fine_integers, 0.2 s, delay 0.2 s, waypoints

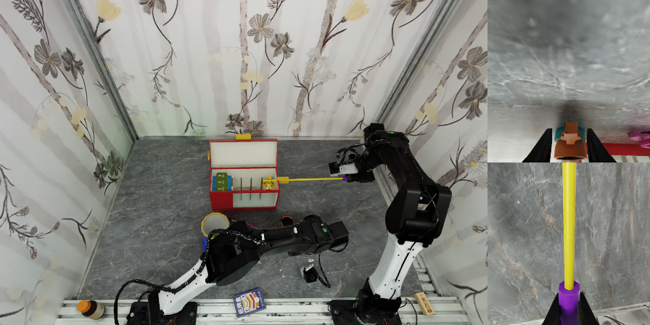R 421 -338 134, 16 12 -98, 99 4 16, 15. L 211 -119 39, 37 8 -93, -19 98 0, 36. Camera -123 75 891, 63 -2 -77, -1 -100 1
42057,-33761,13386,21353,22413,3074,1527,21116,-11885,3920,-2688,27434,591,3583

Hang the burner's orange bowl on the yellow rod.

42052,-33811,13378,21367,22236,3002,59,21114,-11779,2855,-2699,27415,496,3566
